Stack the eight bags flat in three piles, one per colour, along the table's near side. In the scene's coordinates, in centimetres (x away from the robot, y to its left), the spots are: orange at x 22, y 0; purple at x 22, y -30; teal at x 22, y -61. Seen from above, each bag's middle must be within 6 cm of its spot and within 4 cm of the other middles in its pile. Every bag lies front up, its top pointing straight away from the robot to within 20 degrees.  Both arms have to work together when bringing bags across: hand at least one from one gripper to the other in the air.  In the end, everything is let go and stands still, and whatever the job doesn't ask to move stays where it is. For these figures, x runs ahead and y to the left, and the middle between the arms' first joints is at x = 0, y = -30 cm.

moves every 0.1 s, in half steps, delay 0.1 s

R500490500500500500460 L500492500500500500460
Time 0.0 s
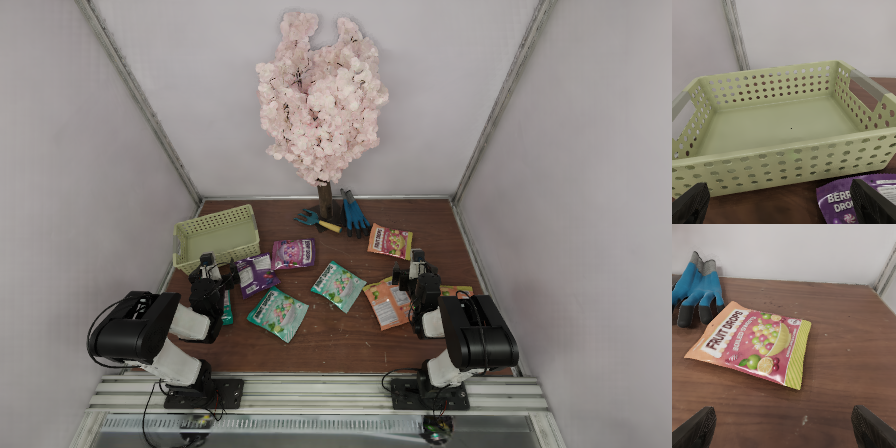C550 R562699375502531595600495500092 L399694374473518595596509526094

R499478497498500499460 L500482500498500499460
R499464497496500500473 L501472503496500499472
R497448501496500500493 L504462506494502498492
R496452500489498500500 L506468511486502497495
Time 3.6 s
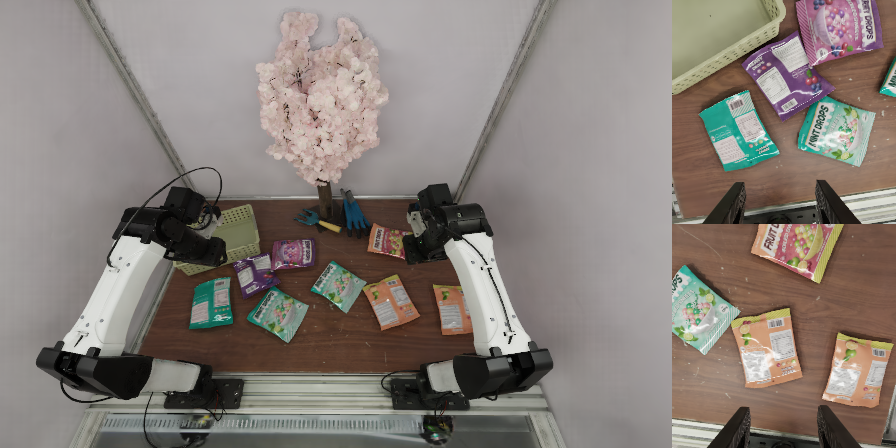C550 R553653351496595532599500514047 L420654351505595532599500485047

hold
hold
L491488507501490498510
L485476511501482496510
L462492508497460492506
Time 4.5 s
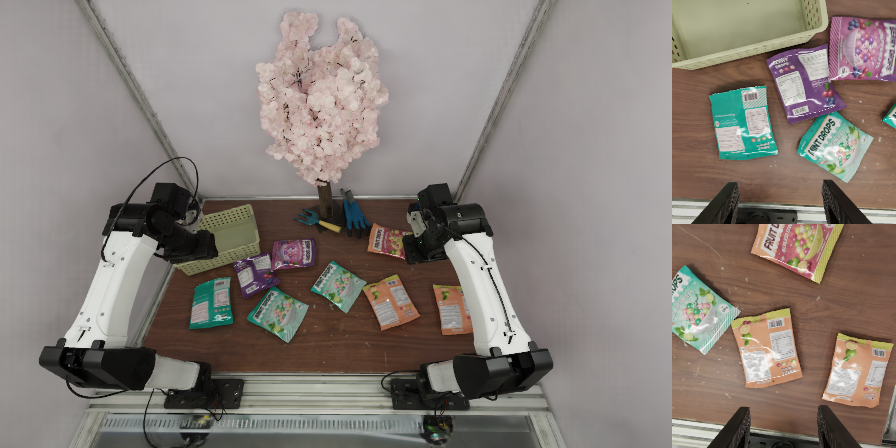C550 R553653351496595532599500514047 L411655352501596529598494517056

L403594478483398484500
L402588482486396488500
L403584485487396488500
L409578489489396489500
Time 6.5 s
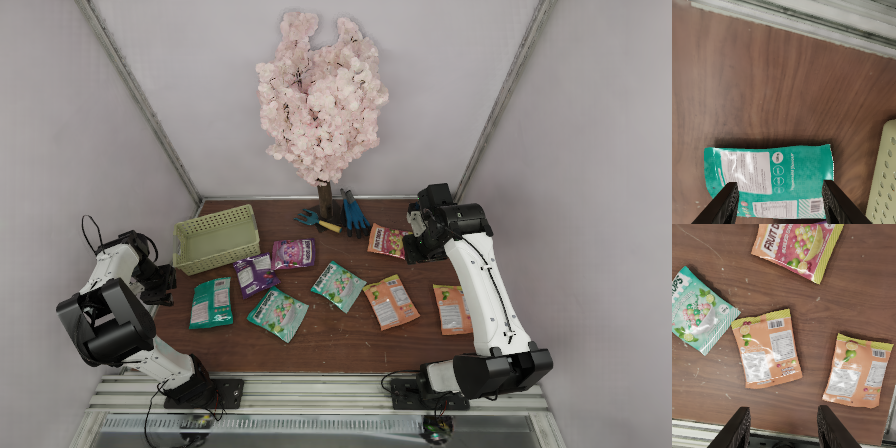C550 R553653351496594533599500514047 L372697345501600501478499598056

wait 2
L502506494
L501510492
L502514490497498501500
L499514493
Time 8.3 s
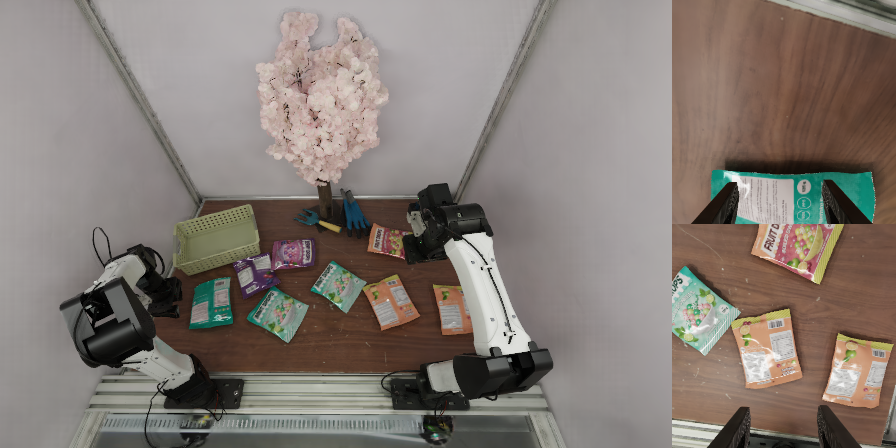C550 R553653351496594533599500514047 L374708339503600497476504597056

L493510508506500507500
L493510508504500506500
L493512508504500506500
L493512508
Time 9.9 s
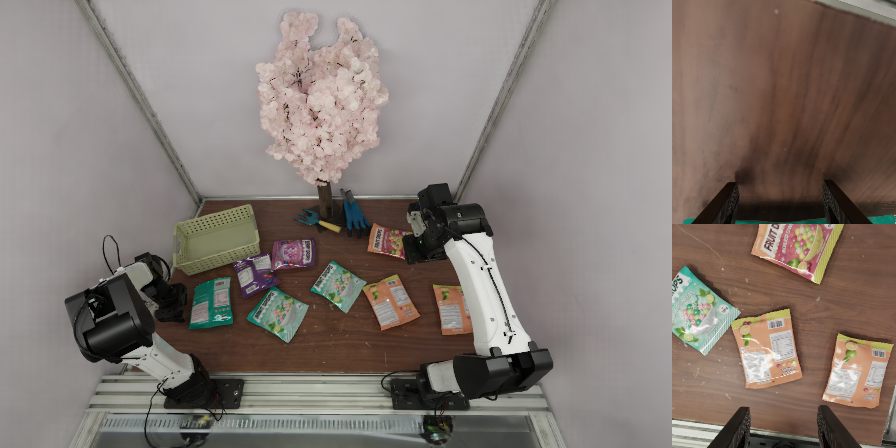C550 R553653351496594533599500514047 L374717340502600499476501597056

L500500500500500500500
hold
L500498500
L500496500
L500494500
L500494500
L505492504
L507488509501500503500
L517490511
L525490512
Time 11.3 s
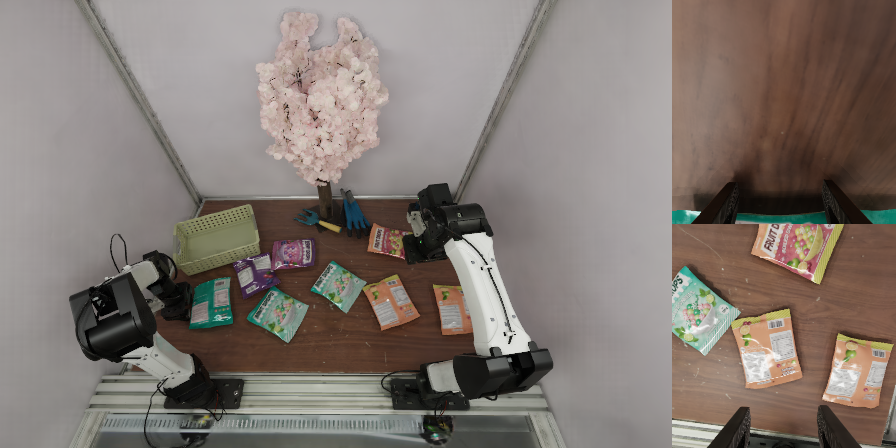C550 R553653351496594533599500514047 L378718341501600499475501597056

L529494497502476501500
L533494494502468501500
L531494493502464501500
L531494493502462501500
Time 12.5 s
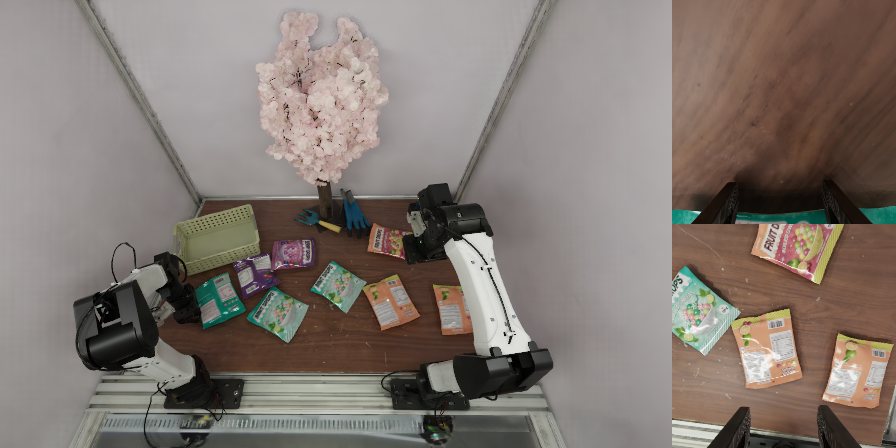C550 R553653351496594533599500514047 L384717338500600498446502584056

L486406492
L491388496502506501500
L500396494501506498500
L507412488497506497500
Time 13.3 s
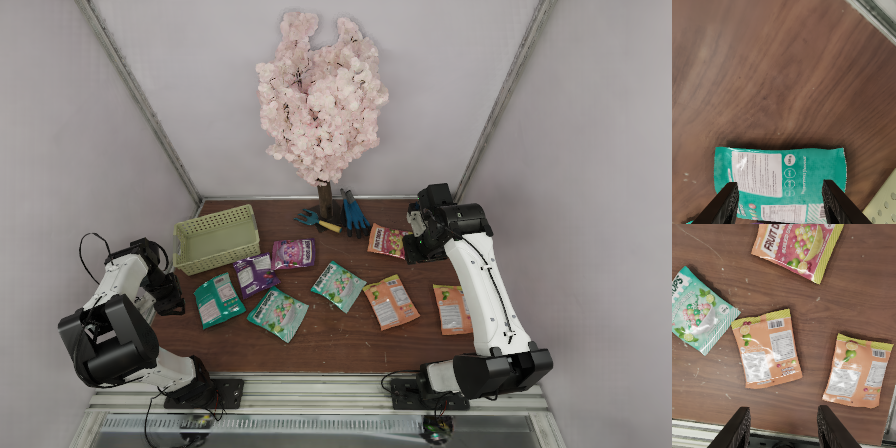C550 R553653351496594533599500514047 L381698337501600498446502584056

L502482501
L501482503506504502500
L500484504506502502500
L500488504
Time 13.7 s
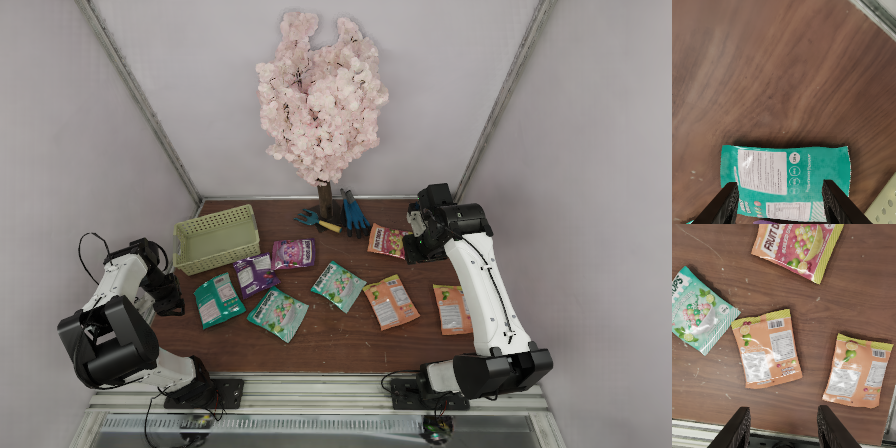C550 R553653351496594533599500514047 L381697336501600498447502585056

L501494503
hold
hold
hold
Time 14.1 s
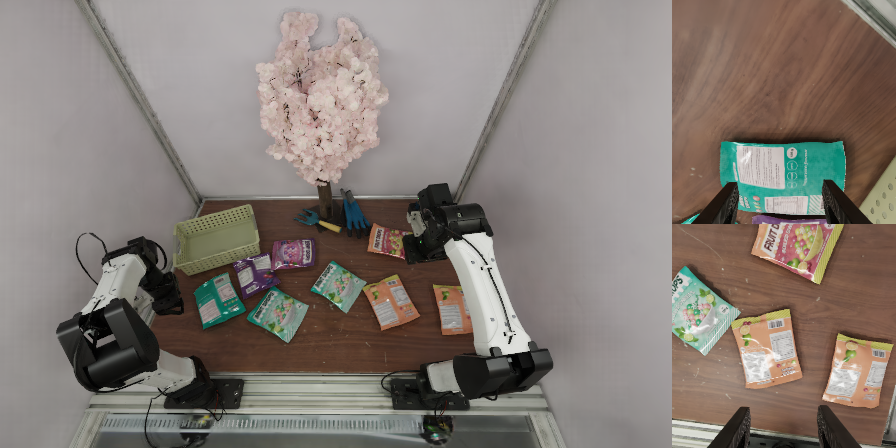C550 R553653351496594533599500514047 L381696337500600499447501585056

L511484504498506499474
L523466507498512499474
L559466513496532499486
L593480516491550496500
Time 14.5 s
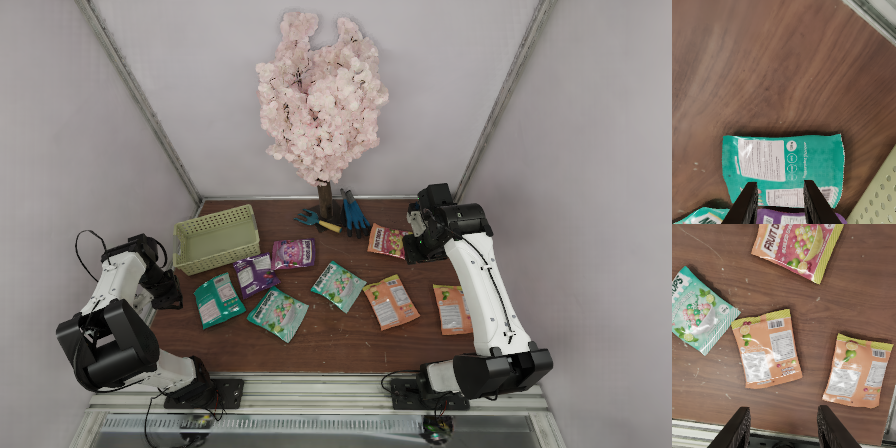C550 R553653351496594533599500514047 L383693338500600500450500587031

L626500510485566494500
L638512506482570497500
L642512512483572500500
L640510516484570502500
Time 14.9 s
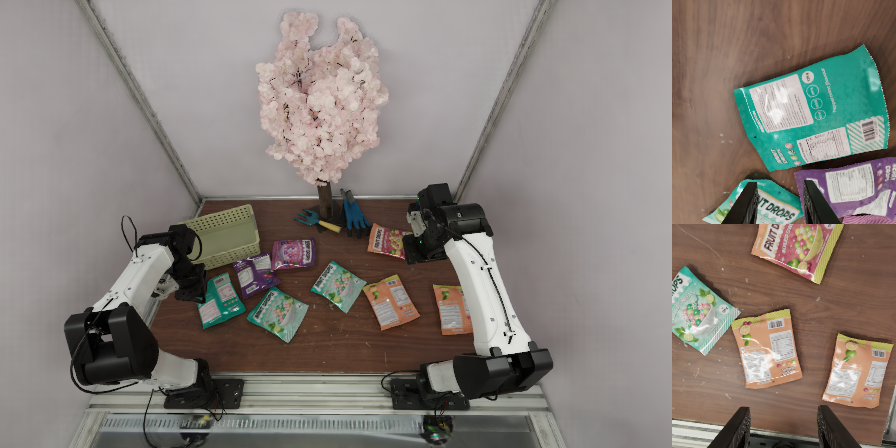C550 R553653351496594533599500514047 L404691341501600495485505599031

L637502523493568501500
L636496527502566501500
L623502521507560499500
L612512517510556496500
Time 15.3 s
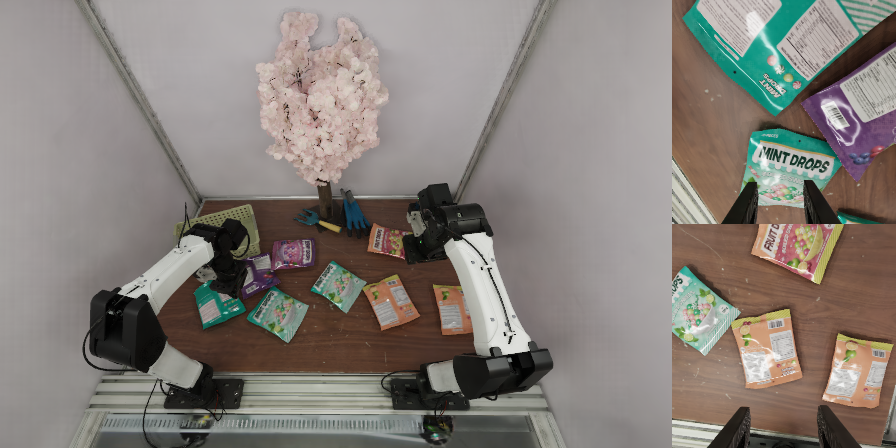C550 R553653351496594533599500514047 L428690344499600494526506596031

L576534514508540497500
L552550515508526497500
L526546515503512497500
L511538509500506500500
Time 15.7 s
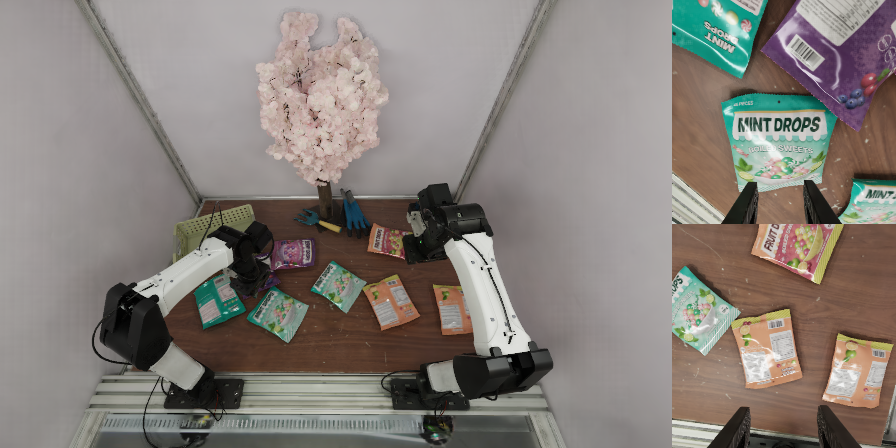C550 R553653351496594533599500514047 L441693345500600499546501589031

L507524509
L505520504
L504520501
L504518500
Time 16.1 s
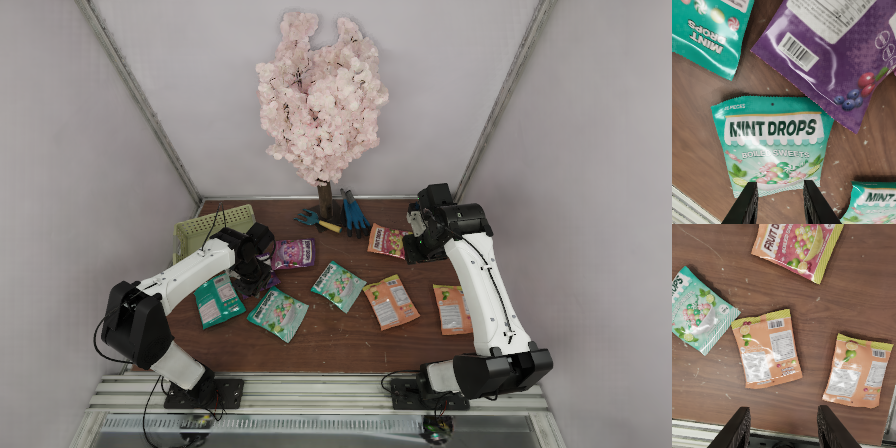C550 R553653351496594533599500514047 L441694346501600500547499588031

L503516499
L503512499
L500506500
hold
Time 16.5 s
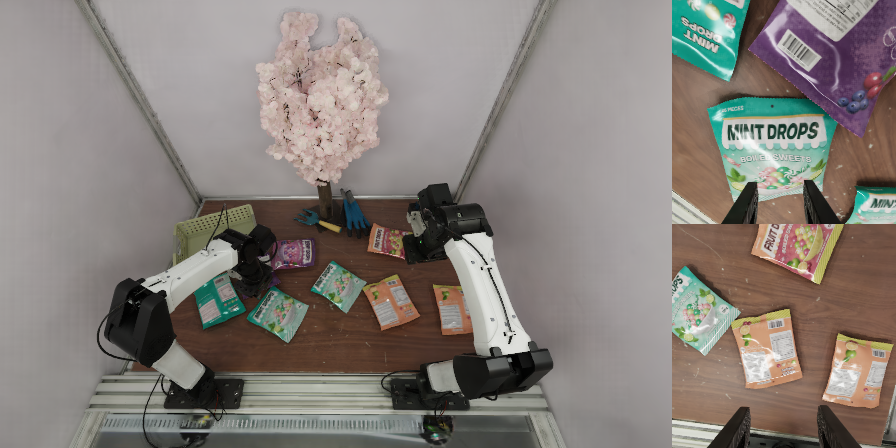C550 R553653351496594533599500514047 L442696346500600499548501588031

hold
hold
L503524486
L508550475500502500500
L506566479
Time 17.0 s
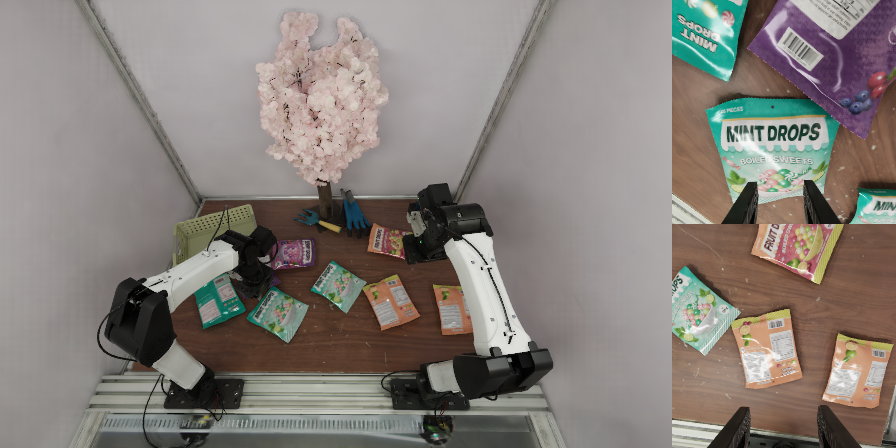C550 R553653351496594533599500514047 L442699345500600498548502587031

L508564497505498498500
L509548516510496496500
L510540519510496496500
L506530517508496497500
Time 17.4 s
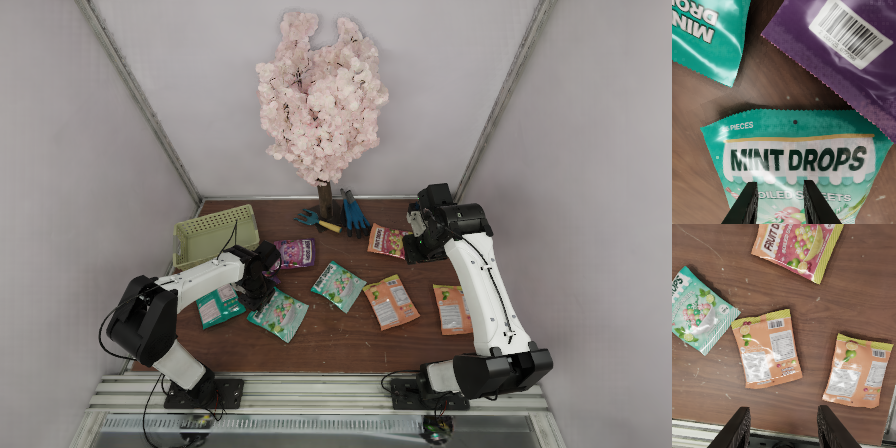C550 R553653351496594533599500514047 L442710341499600496550504587031

L505522515505496498500
L504516512505496498500
L504516512
L509514506
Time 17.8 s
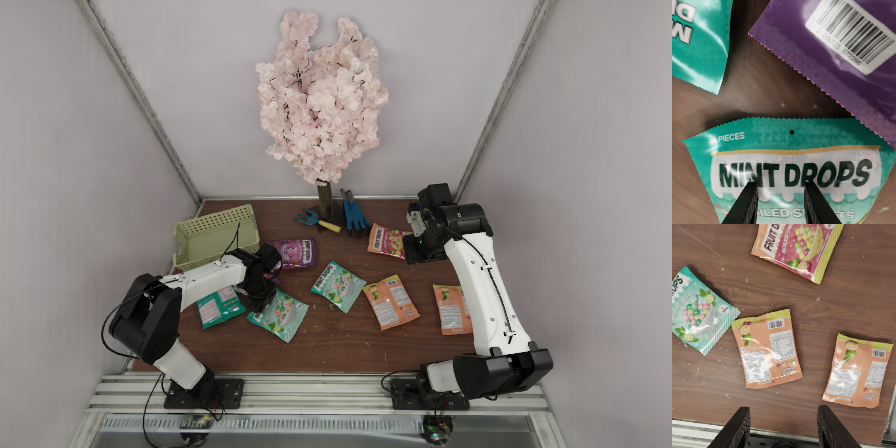C550 R553653351496594533599500514047 L442712341500600497550503587031

L514514502
L526514495
L537514489
L546514482
L551514475
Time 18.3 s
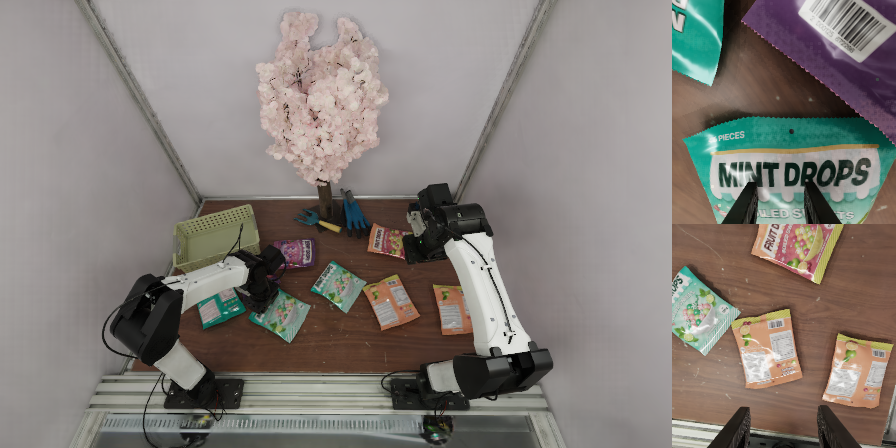C550 R553653351496594533599500514047 L445712341498600500550501587031

L550514473496496494500
L547512469493496495500
L548512467493496497500
L548512466493496497500
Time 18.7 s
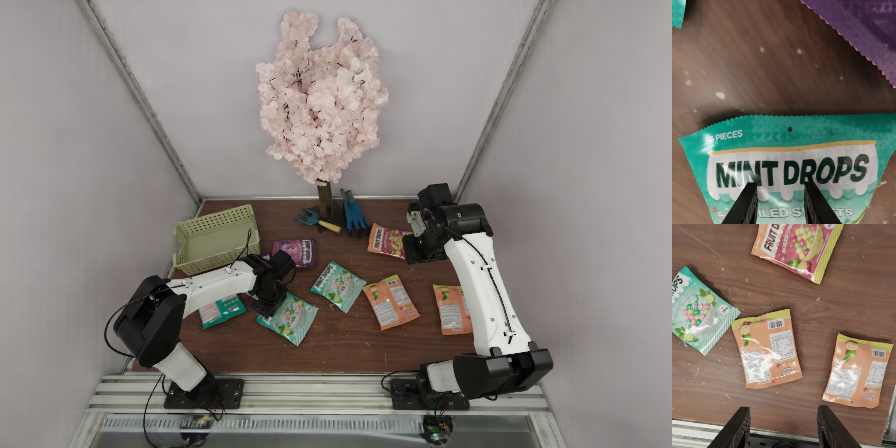C550 R553653351496594533599500514047 L452712339499600503550498586031

L549512464491494496500
L549512464490494498500
L549512464490494498500
L549512464490494498500
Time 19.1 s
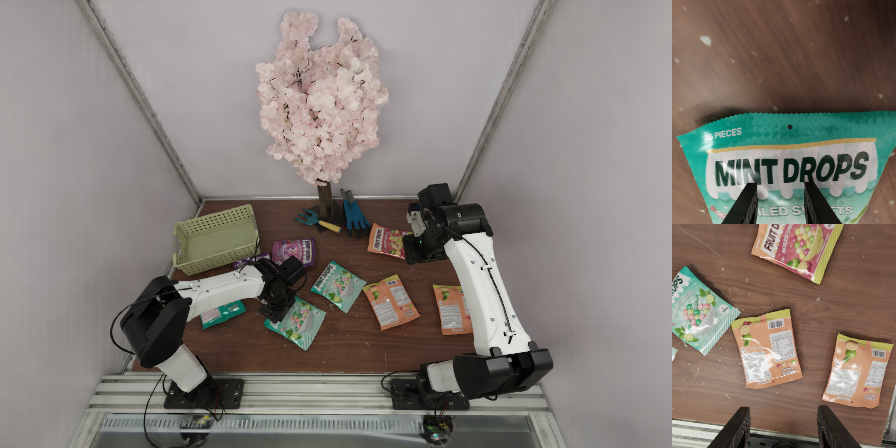C550 R553653351496594533599500514047 L459712336499600504551497586031

L543512463490494498500
L538512466490494498500
L530512469489494500500
L525512471489496500500
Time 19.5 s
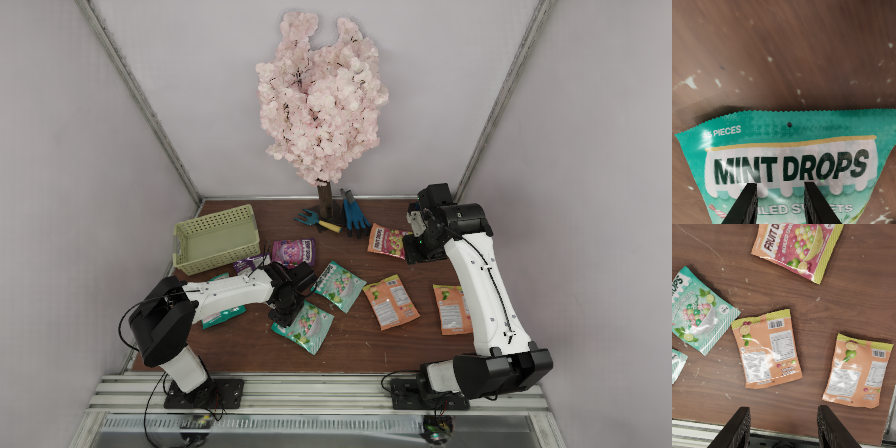C550 R553653351496594533599500514047 L465712333499600504550497586031

L516514476489496500500
L508512480489496500500
L505506483489496500500
L505502483489498500500
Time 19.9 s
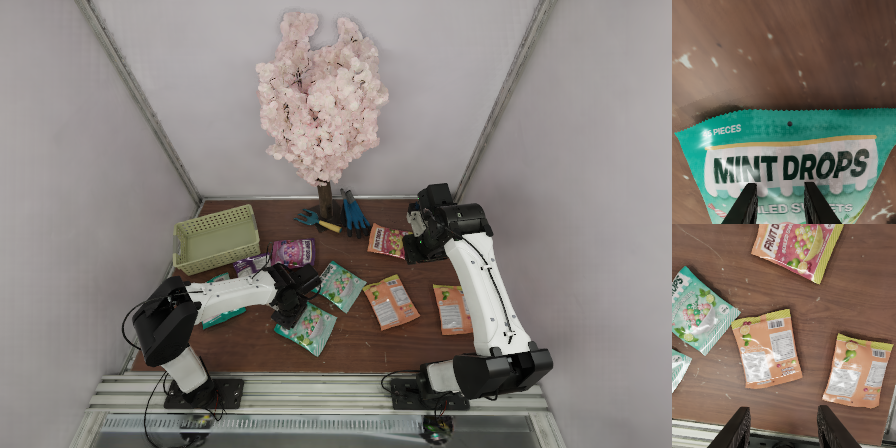C550 R553653351496594533599500514047 L467712331500600504549497587031

L505478483489498500500
L505454483489498500500
L502436484491498501500
L500426489494498500500
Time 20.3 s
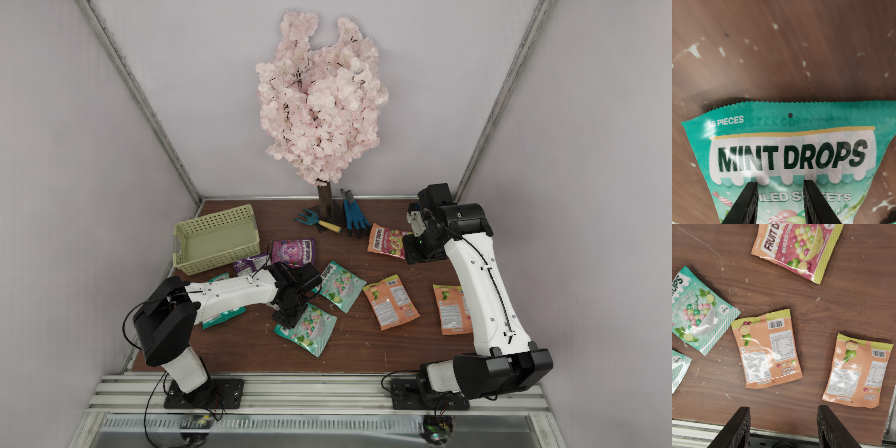C550 R553653351496594533599500514047 L468709330500600501550499587031

L495424491
L493420491
L491436490
L491454490
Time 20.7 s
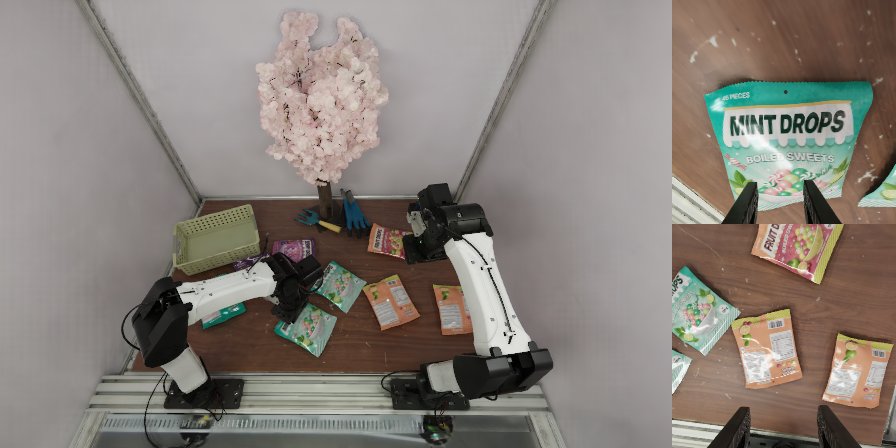C550 R553653351496594533599500514047 L469701330500600500550500587031

L489472489
L494476493
L497476497
L499476497
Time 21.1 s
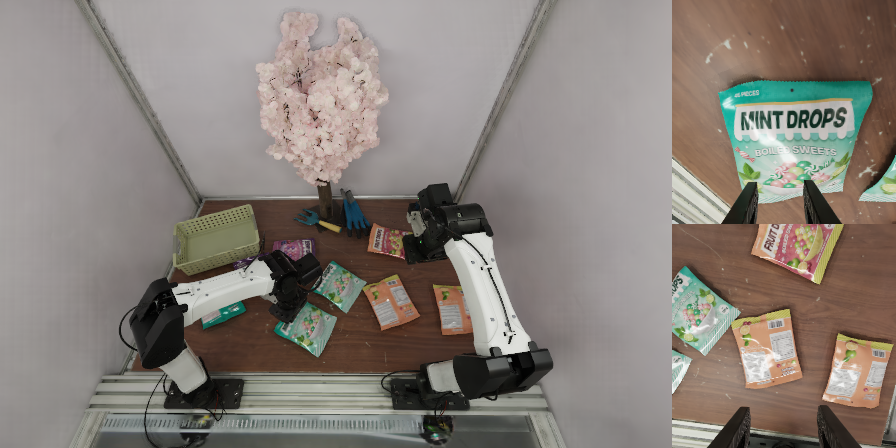C550 R553653351496594533599500514047 L468699329498600498550502587031

L500478500
L502484501
L500494500
hold
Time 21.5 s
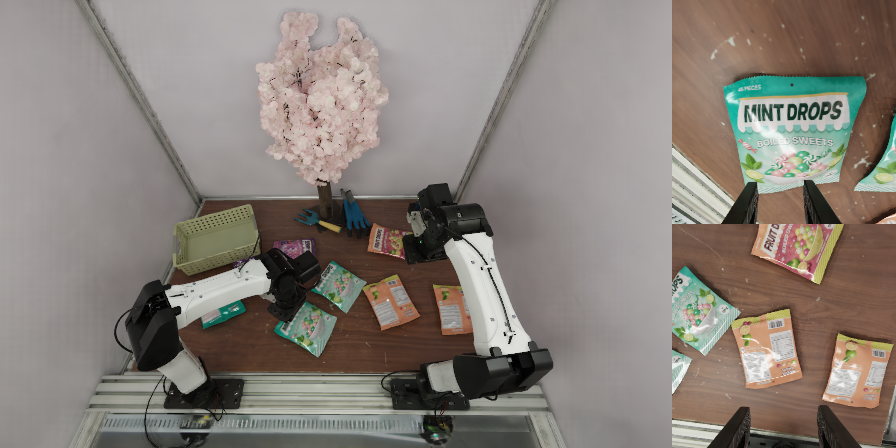C550 R553653351496594533599500514047 L468696329500600499549501587031

hold
hold
R500488504497496501500
R500478511497494503500
R503518514480480513500
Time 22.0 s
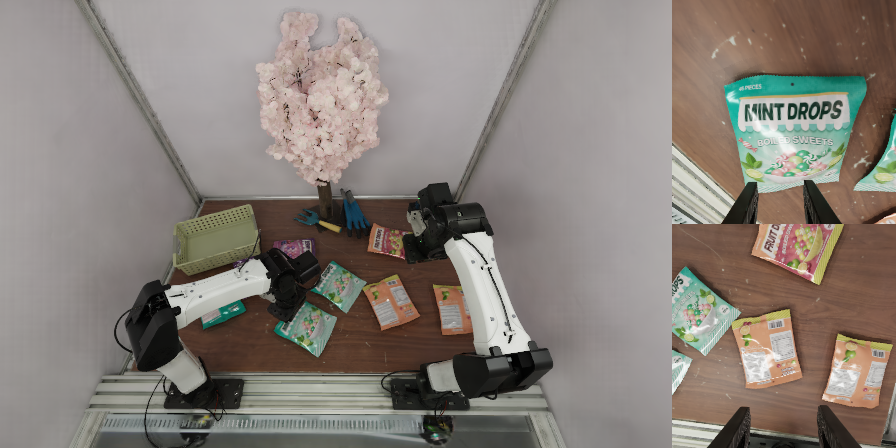C550 R553652352496594533599500514047 L468696329500600499549501587031

R507568509462466524500
R516624498448456544500
R512654492443450561500
R511648494456452577500
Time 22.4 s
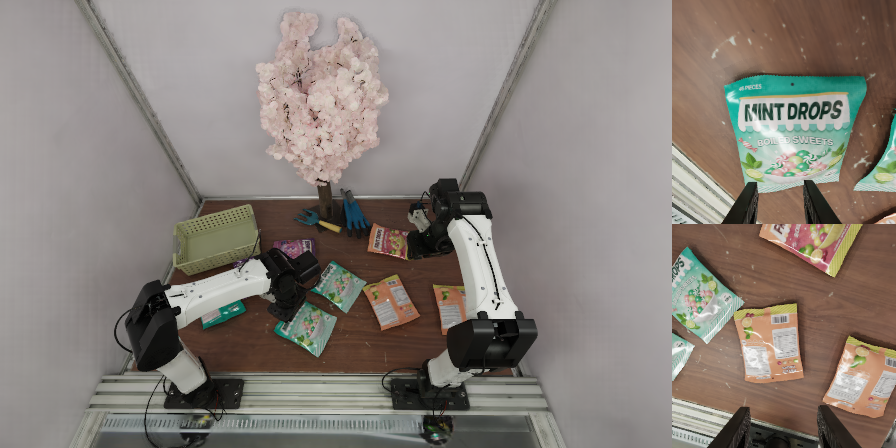C550 R557663355482597515596514523047 L468696329500600499549501587031

R507626505471456588500
R503596510491464587500
R498578510501470584500
R483556489498480568500
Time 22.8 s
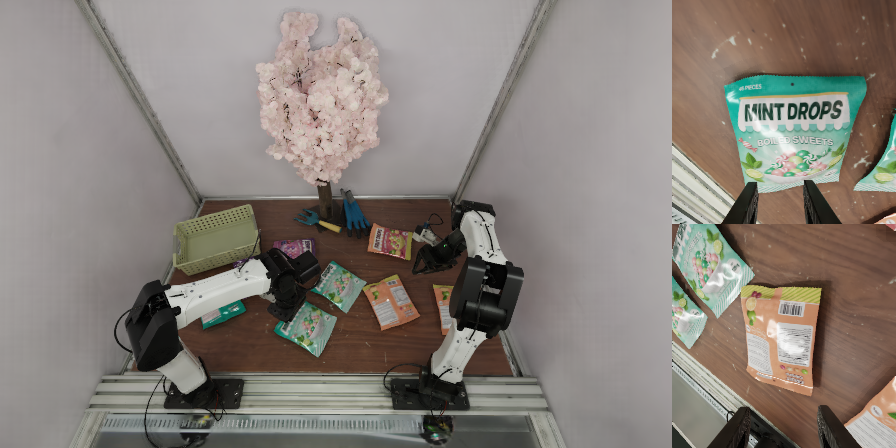C550 R563686357448585490579553530047 L468696329500600499549501587031

R473542472493488555500
R470516467491492539500
R477498476493496527500
R483490483494500519500
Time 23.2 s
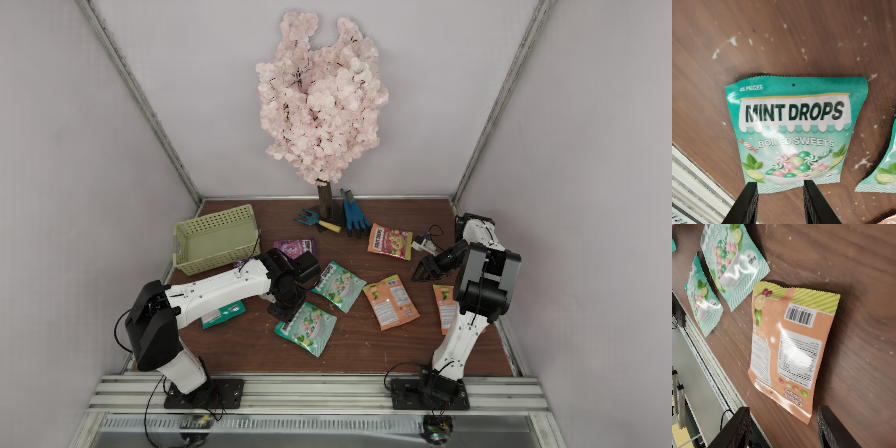C550 R562695356432572485564568536047 L468696329500600499549501587031

R486488481491502516500
R489488480490504515500
R489490480490504515500
R488492482488504513500
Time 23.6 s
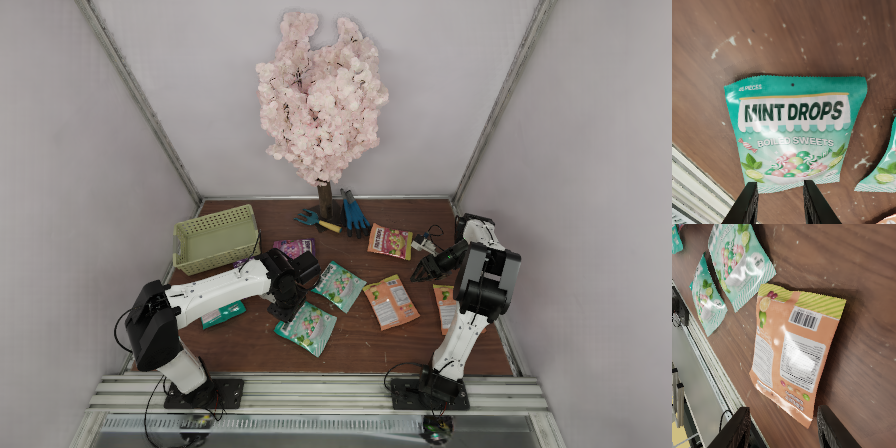C550 R561694356430570485561570537047 L468696329500600499549501587031

R491494485490502509500
R493496491493502506500
R497496492
R499496493
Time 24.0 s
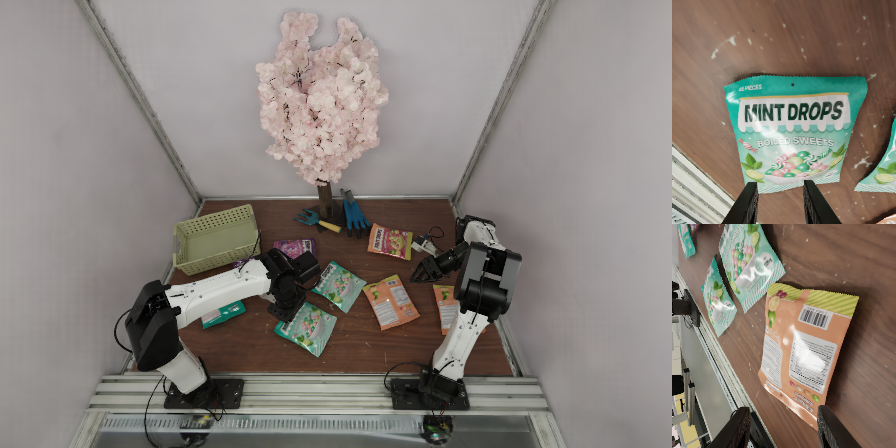C550 R560694355427566484559573534047 L468696329500600499549501587031

R499496493
R499496493
R499496493
R499496493
R498496495
R498496495
R499496493
R499496493
R498496495
R498496495
R498496495
R498496495
R499496493
R498496495
R500502494494498500500
R501508492491498501500
R501514492490498503500
R503518493488498502500
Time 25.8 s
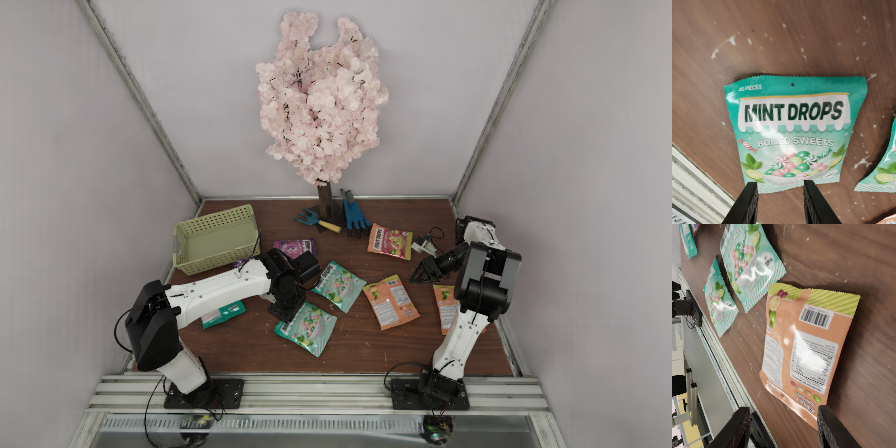C550 R560694354426566484558574533047 L468696329500600499549501587031

R506518491488498502500
R506518491490498503500
R506516491491498501500
R506516491491498501500
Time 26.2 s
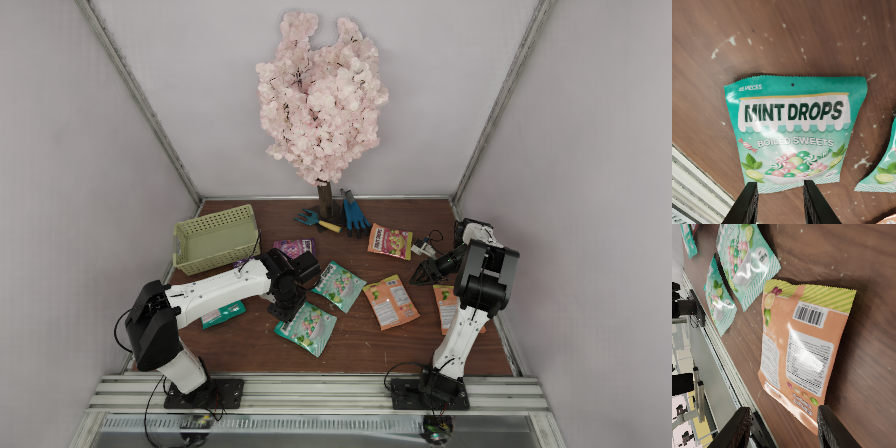C550 R561697354425563481557576530047 L468696329500600499549501587031

R504518491491496501500
R503520493490496503500
R501522492490496503500
R503520493490496503500
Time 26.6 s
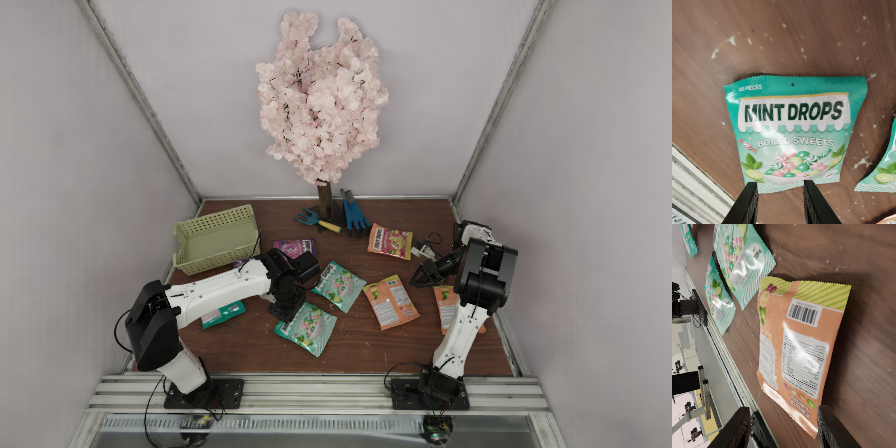C550 R561700354424561479556578527047 L468696329500600499549501587031

R502518494493496501500
R502518494493496501500
R502518494493496501500
R501520496493496501500
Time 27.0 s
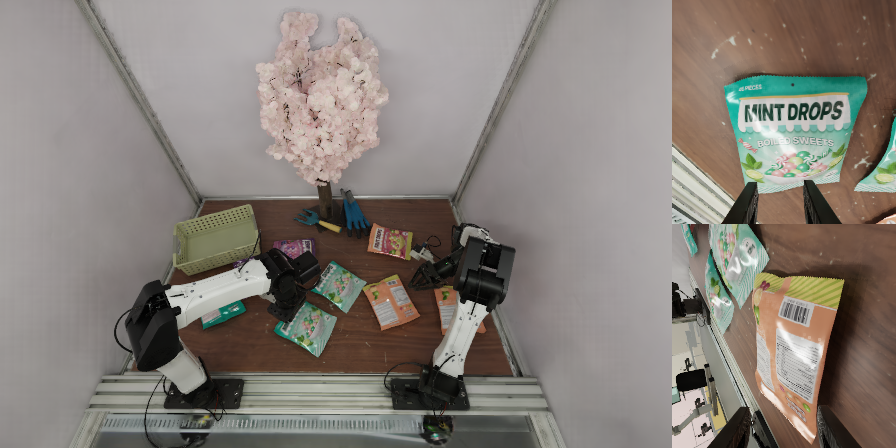C550 R560703353423559476555581523047 L468696329500600499549501587031

R501520496493496501500
R501520496493496501500
R501520498494496500500
R503520499496496500500
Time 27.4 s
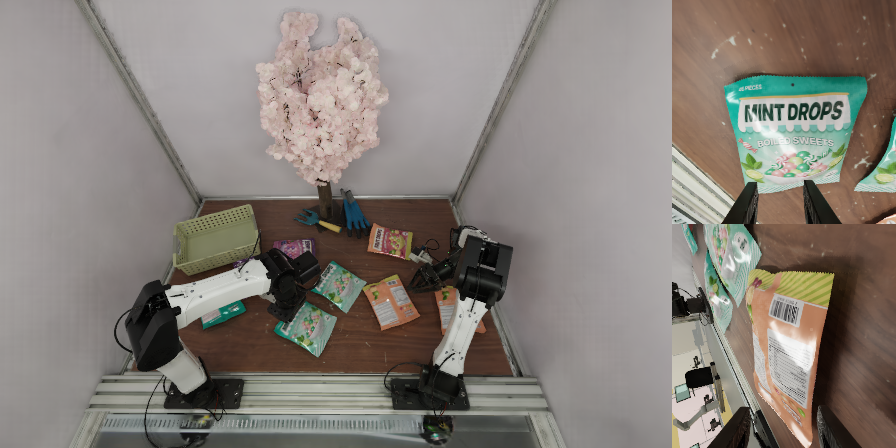C550 R560706353422557473553582519047 L468696329500600499549501587031

R502516501496496500500
R502518501
R503518503
R503520503
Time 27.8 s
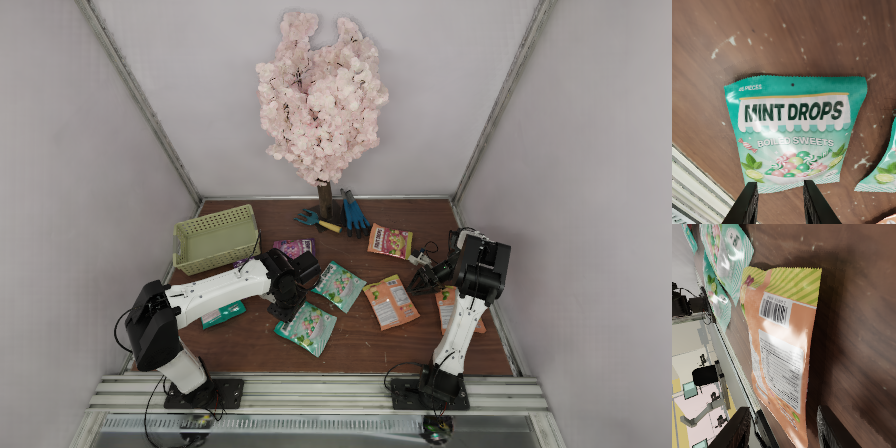C550 R560708352421555472552584517047 L468696329500600499549501587031

R503524503
R505526504503496497500
R504528506506496496500
R504532506506496496500
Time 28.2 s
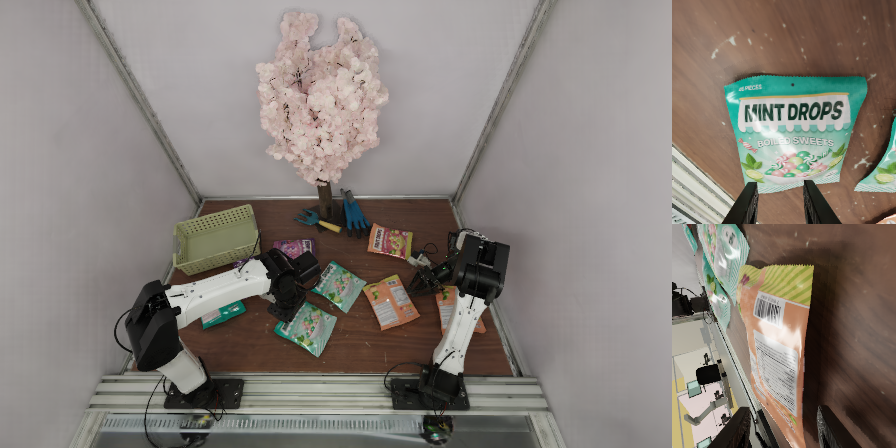C550 R560709352421553471551584515047 L468696329500600499549501587031

R504536506509496495500
R505540509509496495500
R506542511510496496500
R507546514513496494500
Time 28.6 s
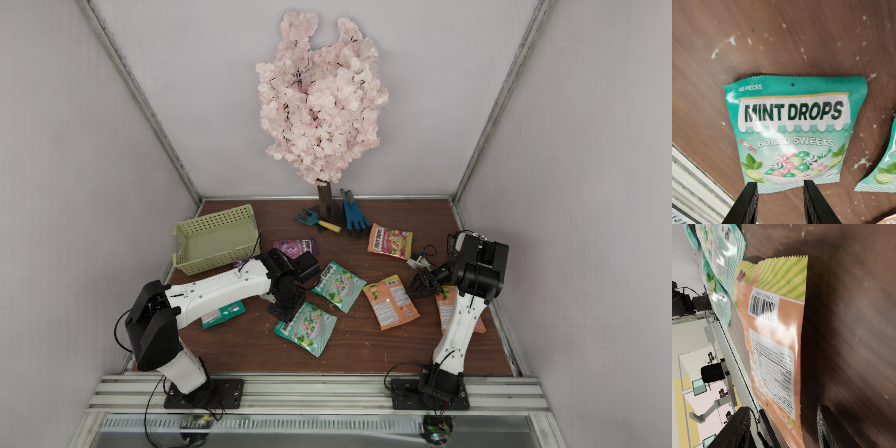C550 R559710351420552469550585513047 L468696329500600499549501587031

R509548516514496493500
R509550516516496491500
R510552519518496492500
R511556522519496490500
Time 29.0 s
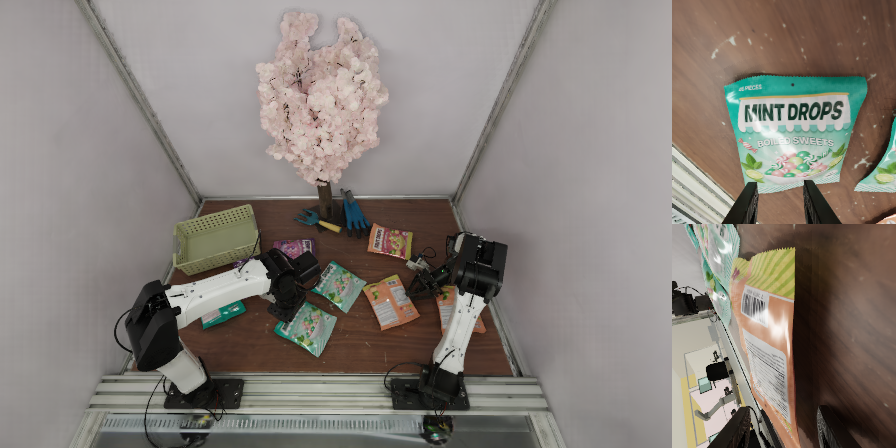C550 R559712350419550468549586510047 L468696329500600499549501587031

R513556522521496491500
R512556524522496489500
R500500500500500500500
hold
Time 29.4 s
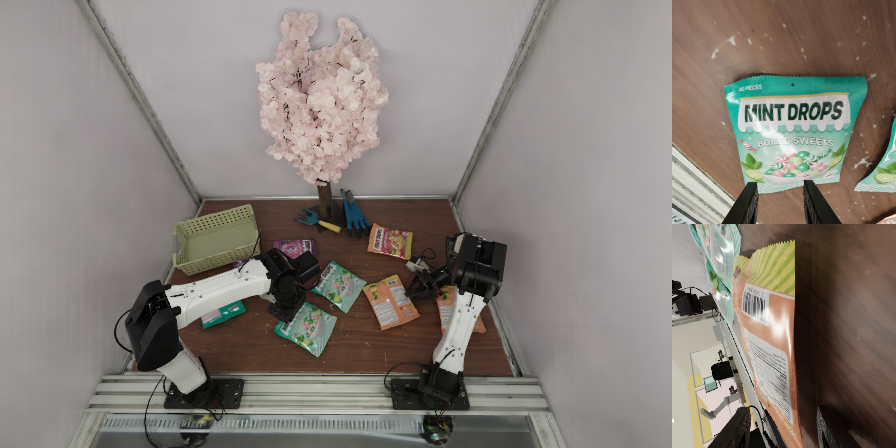C550 R558711349419548467548587508046 L468696329500600499549501587031

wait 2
R500504511514498493500
R502508522527494487500
R494510521527494487500
R487512521528496485500
R477514519527496487500
R473520519529498488500
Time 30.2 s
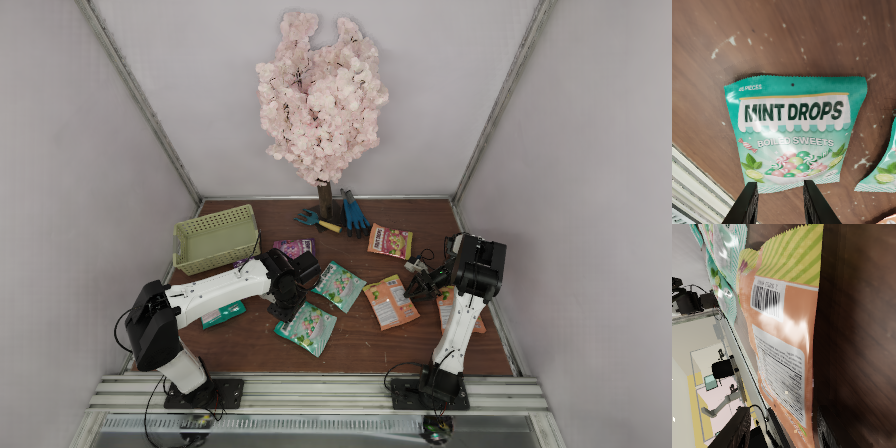C550 R556710347419548466548587508046 L468696329500600499549501587031

R472522526530500489500
R471522529530502489500
R479522537532502489500
R486524540534502490500
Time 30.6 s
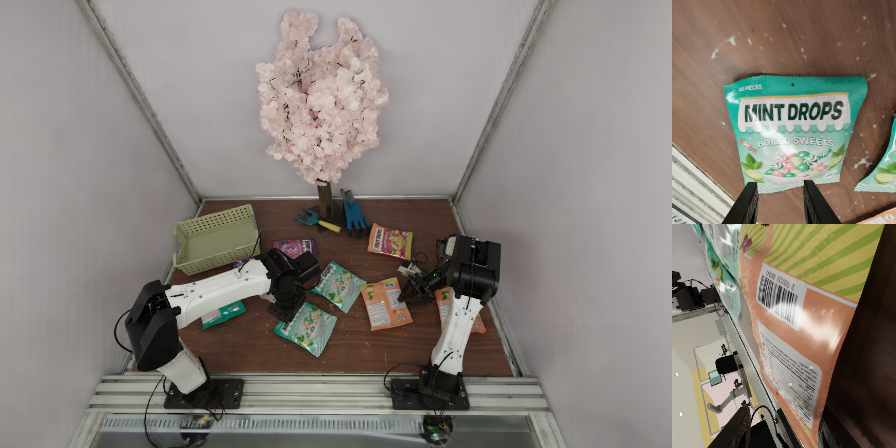C550 R551709343420547463549587506046 L468696329500600499549501587031

R497524544536502491460
R501524546536502491460
R503520546536502491475
R504520545536502491494
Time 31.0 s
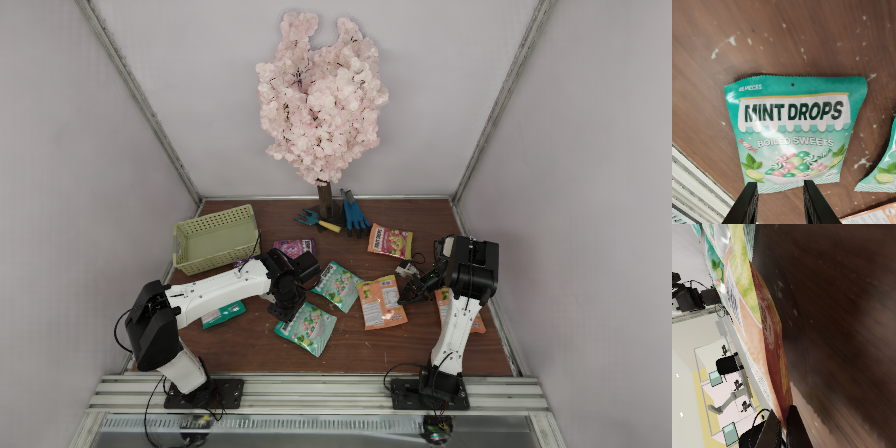C550 R549709343420547463549587505006 L468696329500600499549501587031

R504516543534500490500
R505514541532500489500
R507502542532500489500
R509488542532500489496
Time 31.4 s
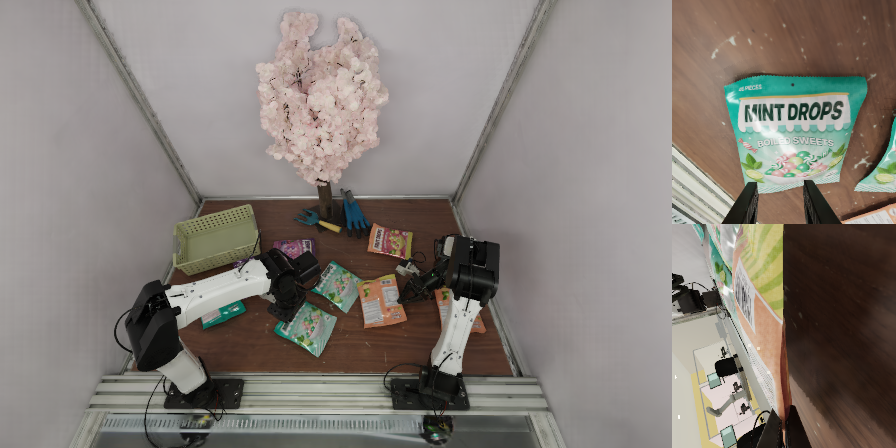C550 R549708343420548464549587506005 L468696329500600499549501587031

R513456544532500489496
R515430543532500489497
R516416536539498488497
R512408518539498488497
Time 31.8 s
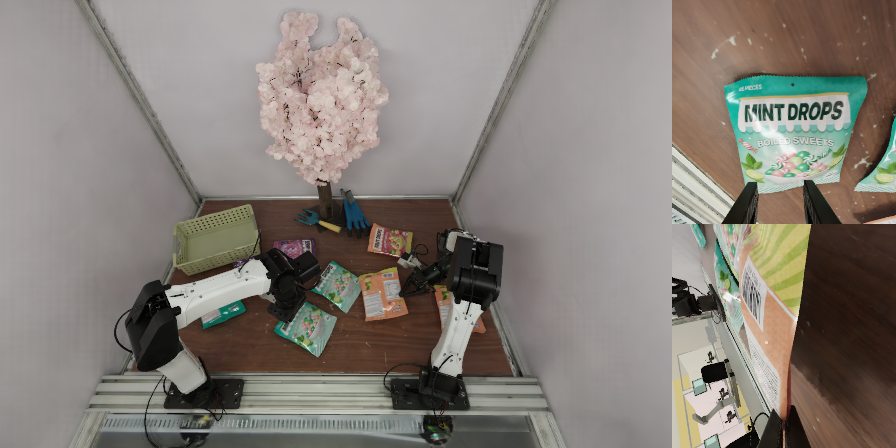C550 R551703348422555470552584516004 L468696329500600499549501587031

R508428501525498493497
R504452495512498496497
R502474494
R500482496
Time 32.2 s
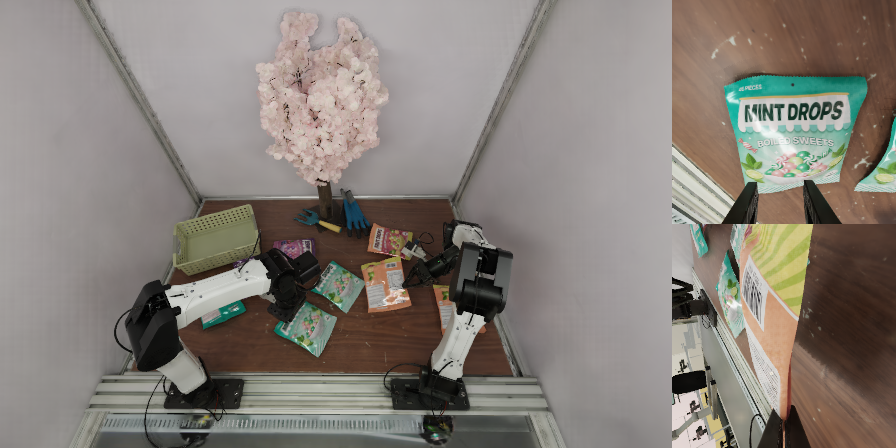C550 R552695350424561478556579526004 L468696329500600499549501587031

R500482496
R500482496
R500482496
R499482493
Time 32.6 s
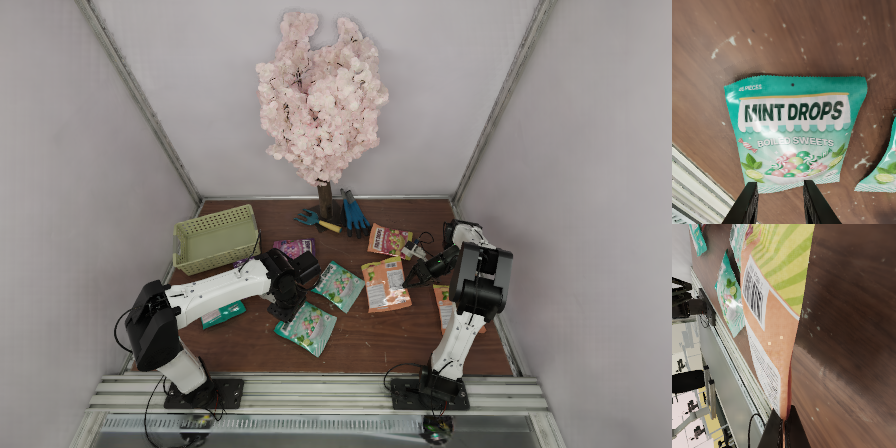C550 R552695351425562478556578527004 L468696329500600499549501587031

R497484492
R497484490
R497488490
R496490488495500502497
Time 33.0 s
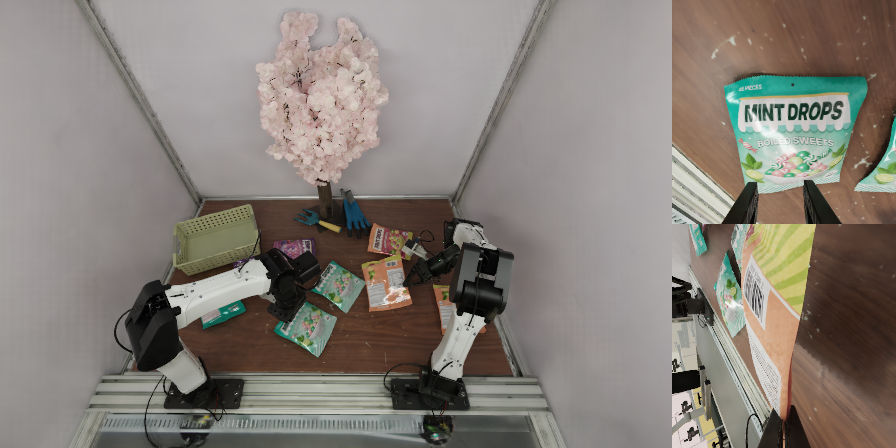C550 R552694351425563479556577530004 L468696329500600499549501587031

R496492488492500503497
R496492488492500503497
R496494488492500503497
R496494488492500503497
R496494488492500503497
R496494488490500503497
R494494487490500503497
